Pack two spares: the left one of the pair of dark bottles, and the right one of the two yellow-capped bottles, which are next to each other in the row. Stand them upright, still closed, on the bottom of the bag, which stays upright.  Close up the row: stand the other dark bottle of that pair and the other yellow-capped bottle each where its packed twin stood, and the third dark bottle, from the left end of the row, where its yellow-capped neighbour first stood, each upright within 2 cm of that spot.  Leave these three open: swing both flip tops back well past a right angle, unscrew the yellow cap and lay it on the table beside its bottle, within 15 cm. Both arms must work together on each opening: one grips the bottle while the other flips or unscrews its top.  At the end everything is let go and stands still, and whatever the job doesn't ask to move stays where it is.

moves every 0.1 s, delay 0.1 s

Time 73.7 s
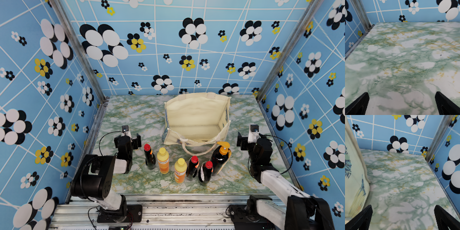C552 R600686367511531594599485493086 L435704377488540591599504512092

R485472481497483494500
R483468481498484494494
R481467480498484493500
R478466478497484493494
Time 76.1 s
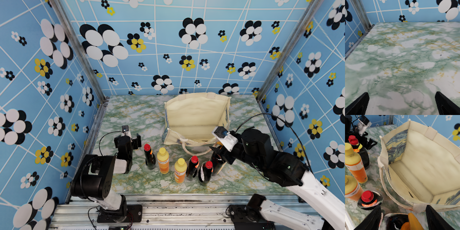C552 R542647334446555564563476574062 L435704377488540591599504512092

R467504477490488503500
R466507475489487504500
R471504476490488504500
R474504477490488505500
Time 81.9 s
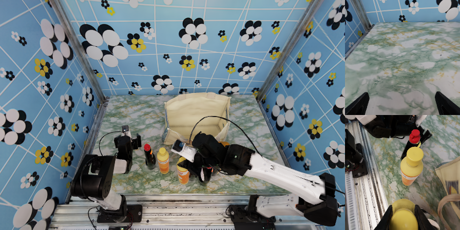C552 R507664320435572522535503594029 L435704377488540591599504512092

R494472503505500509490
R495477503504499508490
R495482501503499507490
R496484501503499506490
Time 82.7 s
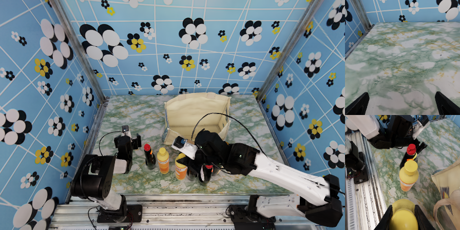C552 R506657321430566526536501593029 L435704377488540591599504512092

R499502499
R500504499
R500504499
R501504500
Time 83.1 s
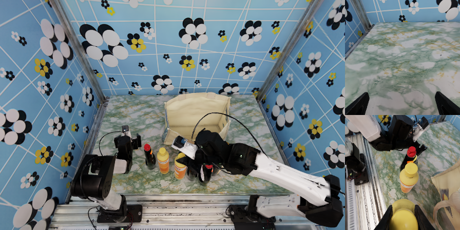C552 R505656321429565526535501594029 L435704377488540591599504512092

R500495500 L504501499496503500500
R500486500 L509501499493505499500
R501477500499501500490 L515493501491509498500
R501472501 L519482504492511497500
R502477502497502499490 L522477504492513497500
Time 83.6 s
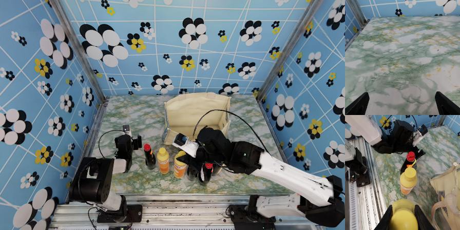C552 R505650321427563527535501594029 L437704377492546588600503507092

R504483502496502498490 L522479501490513498500
R506485504495503498490 L523482498488514498495
R508483504495503498490 L524482496487514498495
R510475508495505500490 L526480494487515498494
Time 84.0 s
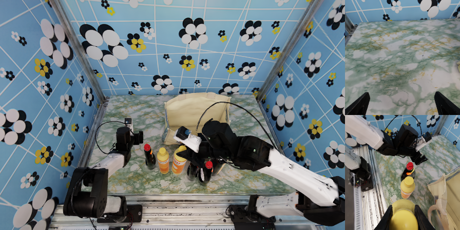C552 R505639321424560527534501594029 L442695379504551586600500496089

R512468509496506501490 L527477491487515498500
R514461511496507503490 L529474488486516498494
R516458512496507503490 L529472485486517497500
R518457515495508504490 L531471481486517497494
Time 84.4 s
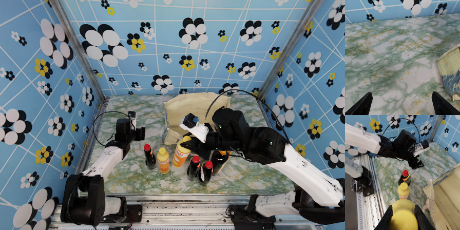C552 R509624324422554531538502592029 L450686380517559579598497482082

R520457517495509505490 L532471477486518498500
R522459521496511506490 L535471471486519498493
R524461524496512506490 L535469467486519498495
R521472530497513505490 L533473464488518498492
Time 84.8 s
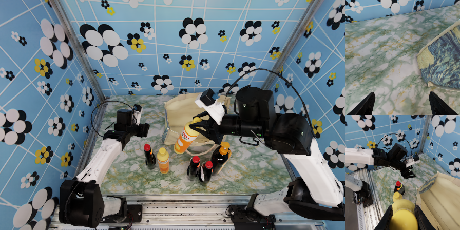C552 R516604329420545540546504588029 L460675376531566568594491466074

R517483535497513503490 L530476462489516499494
R513493538497513502490 L527479462490514499500
R507501532496510500490 L520484470492511500500
R504508537496511499490 L520482471494510500500
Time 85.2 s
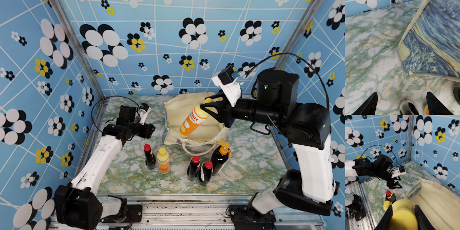C552 R524593338423537552558505582029 L469668368541572556587486453068

R503512542496512499490 L522482469495510500500
R503514550496515499490 L526477467496512499500
R502512543497513500490 L519480474498509499500
R498515542497513499490 L520480476499508499500
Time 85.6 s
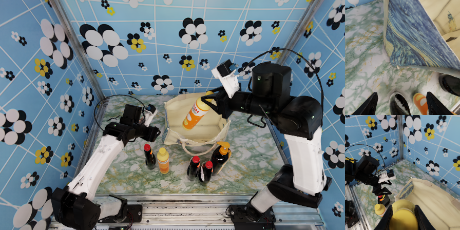C552 R526596348430541558565505575029 L477664360547575548582484444068

R496518542497513499490 L523481475500508499500
R493523548496514499490 L529478473501509499500
R490532553495515498490 L530476473503508498500
R489537554495516497490 L530477475504507498500
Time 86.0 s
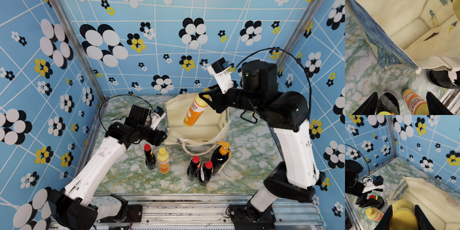C552 R525600356436544563572505569029 L486660353552575541574484435068

R490537551495516497490 L530479476504506498500
R490534547496515498490 L531482478506505498500
R490533545497515499490 L532484479507504497500
R490535542497515499490 L533484480509504496500
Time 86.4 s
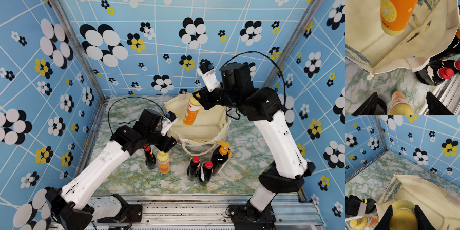C552 R522612368446552566579505561029 L498656343558573537566485426068

R494526534498512499490 L522486490508501496500
R494528532498512499490 L520493489508501496500
R493530531498512499490 L521501485508502496500
R492537532498513499490 L526506477508504496500
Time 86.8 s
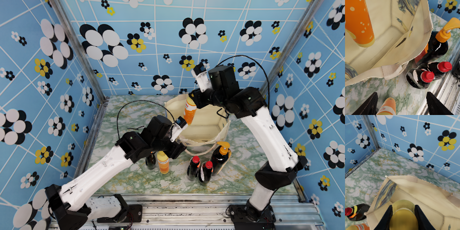C552 R520620375453556569584505554029 L507654337562569537560489421068

R492533528498512499490 L522501483507503496500
R491537527498512498490 L516501489508502494500
R490538526498512498490 L513504490509502493500
R490542527498513498490 L513510485509503493500
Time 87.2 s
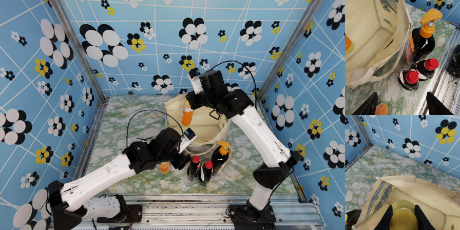C552 R518630381460559570588504547029 L514659329566567535553492416068

R490547528498513498490 L512509487508504492500
R491550527497512497490 L508506494508502492500
R492548524498512497490 L504503499508501492500
R495535519499510498490 L504498501507500493500
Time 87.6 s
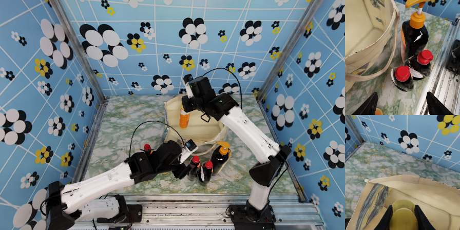C552 R515643387466562570591503541029 L516666323569563535549494413067

R499531513500509498490 L502498500506501494500
R502527508500507498490 L500500501505500495500
R504527506499506498490 L497503500504500497500
R506523503499506498490 L498502500503500498500
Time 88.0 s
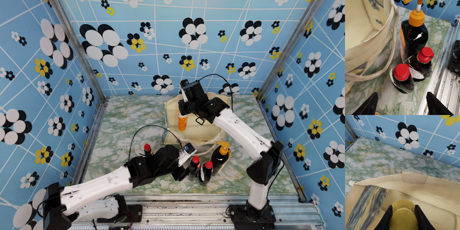C552 R513653389469564570592502539029 L516669323571560536548496412067

R506516503500506498490 L498500501503500498500
R506511503501505499490 L499500501503500498500
R506508502501505499490 L498500501503500498500
R506508502501505498490 L498500501503500498500
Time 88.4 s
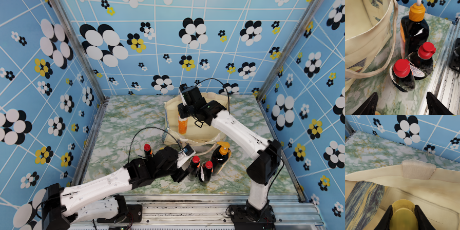C552 R513659389470566569592502538029 L515671322572560536547496412067

R507508501500505498490 L498499501503500498500
R507509500500505498490 L498499501503500498500
R508508500500505498490 L499497501503500498500
R508506500500505498490 L500496502502500498500
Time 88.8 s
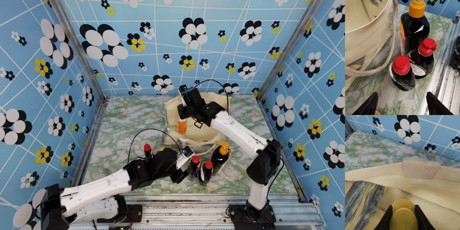C552 R512661390470566569592502538029 L514673322572560536547497412067

R508502500500505498490 L500495502502500498500
R508501500501505498490 L500495502502500498500
R508501500501505498490 L500495501
R508501500501505498490 L500496501
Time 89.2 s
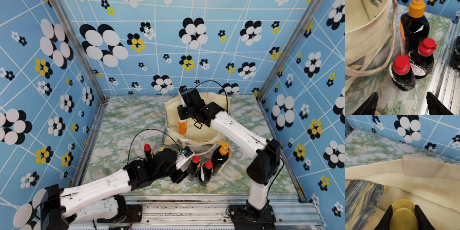C552 R512661390471567568592501538029 L514673322572559536547497412067

R507501500500505499490 L500498501
R506499499500504499490
R504499499
R503499498
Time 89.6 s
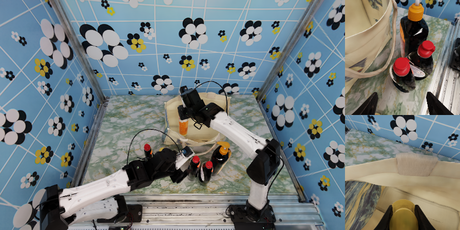C552 R514662390474567570594500534029 L514672322573558537546498411067

R502499498
R502499498
R501500498
R501504497 L511500506501499498500
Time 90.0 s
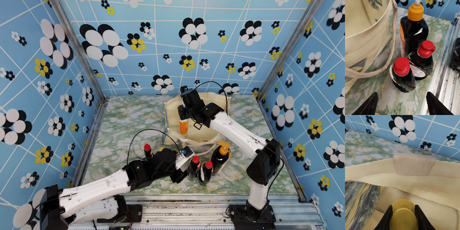C552 R514662390475567570594500533029 L514672322573558537546498411067

R501509497500499500490 L522500513502499496500
R501514498 L529505517502499497500
R498516501 L530506519502499497500
R496512504 L526504517502499497500
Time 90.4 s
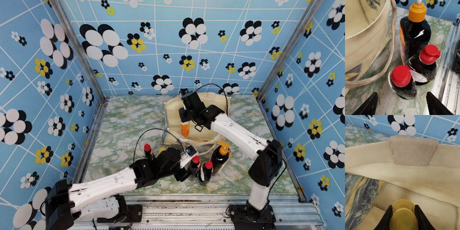C552 R515666388476569569594499534029 L519675324573558536546498411067

R495507506503499502490 L523501515502499496500
R495502506503499503525 L519500513501499497500
R496502505502499502525 L516500511501499498500
R496502503501499501522 L511496509
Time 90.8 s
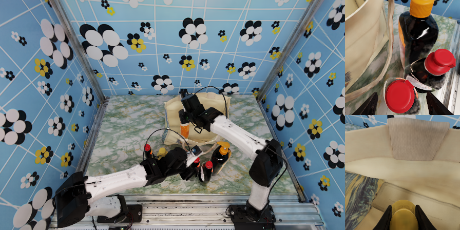C552 R515666389475566571594500533042 L525681327572559536546498411067

R499516499496498497500 L508492508
R503527490492498494500 L507490507501499498460
R506529482489498492500 L506491507501499498460
R512523472488499491500 L506492506501499498460
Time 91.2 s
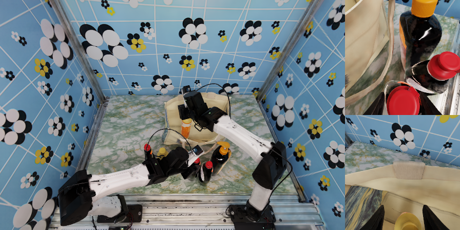C552 R514659390471558576594503533053 L526682328572559537547498412044

R517516463488500490500 L505491505501500498461
R521506463491501493500 L505491505501500498461
R522500468493502494500 L504491504501500498461
R522501475494503495500 L504491503
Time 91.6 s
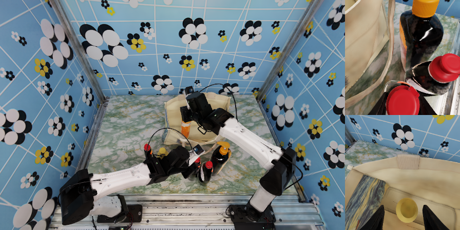C552 R517652382471558576594503533053 L526682329572560536547498412040

R523501485496505497517 L503491502501500497490
R525501492498506499517 L503491502502500497490
R526500497499507500509 L503492502502500497490
R529499506501508501514 L502486502
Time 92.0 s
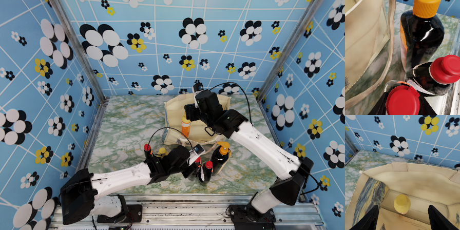C552 R523641377472552581595506529069 L527682329571560536547498412040

R531497514503510503514 L502480501501500498490
R529502517502510502507 L502476501
R530500521503511503505 L502466501501500497490
R532497525505512505505 L502460501502500496490
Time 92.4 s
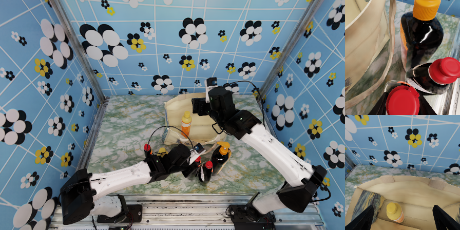C552 R533631379476541588597512521083 L526679329570561536547498412040

R534497528505512506500 L501462500502500496490
R533496528505512506500 L500467500502500496490
R524501524503509505500 L499474499502500496490
R522504523503508504500 L499480498502500497490
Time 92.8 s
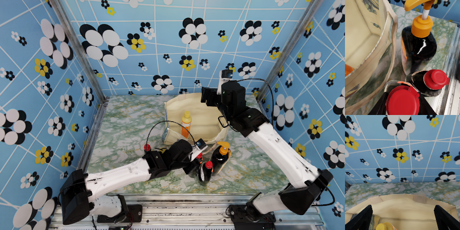C552 R544622386485528595598519509087 L527672330570561536547498412040

R520505523503507504500 L499482498502500496490
R520507522502507503500 L500482499502500495490
R515512520500506502500 L502481499503500494490
R512517518498505501500 L502480500503500494490
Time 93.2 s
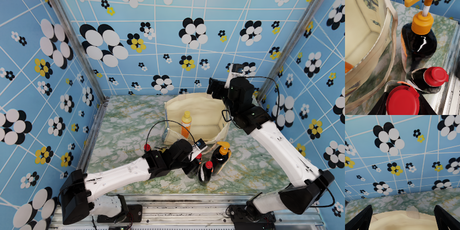C552 R552615390492517598597526503087 L526673329569563535547498412040

R510521517496504500500 L502480500503500494490
R510525517494503499500 L502481500503500494490
R508528517493503498500 L503485500502500495490
R506529517493502497500 L503491500502500497490
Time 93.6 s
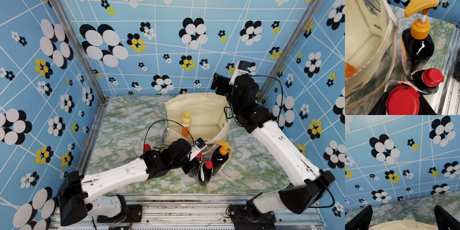C552 R556612392497512599595530500087 L526669329571561536547498412040

R504529517493502497500 L504496501
R504530518492502497500 L503498501
R505531518492502497500 L502499502
R502532518491501497500 L501499502
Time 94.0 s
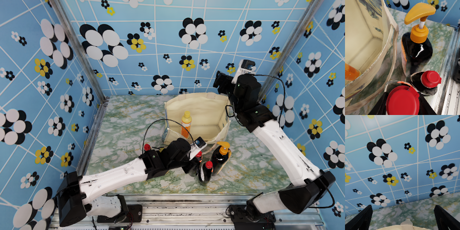C552 R559611393499510600595531498087 L526668329572559537547498412040

R499532517491500497500 L501500501
R497533516491499496500
R496533516491499496500
R496534516491499496500
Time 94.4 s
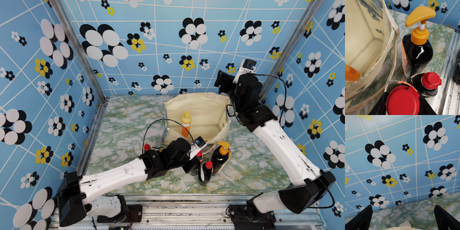C552 R560610394500509600595532497087 L527667330572558538547498412039

R496534516490499496500
R495531513491499496500
R496524507493499497500
R498513501496499498500
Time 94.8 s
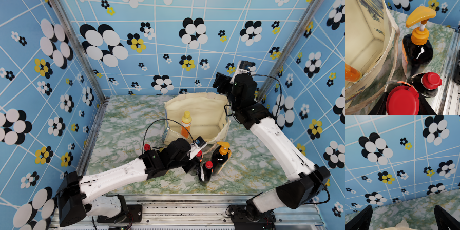C552 R560616397501515599595529494087 L527667330572558538547498412039

R499506499
R499504499
R500502499
hold
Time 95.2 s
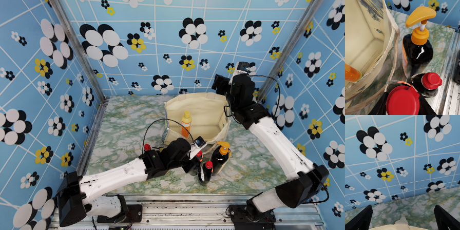C552 R559619398501517599596528494087 L527667330572558538547498412039

hold
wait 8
R511499500500504499500 L500492500
R522500501500508498500 L500483500
R536501502501513497500 L499476499499500500490
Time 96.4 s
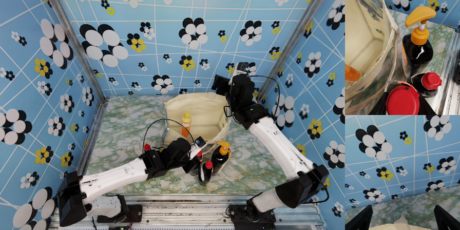C552 R560619398501518598596528494087 L527667330572558538547498412039

R547502503501517496500 L497474498498499500490
R540499501502515496500 L495484497
R541494500503515496500 L492489494497499502490
R543492499504516496500 L491490492496499502490
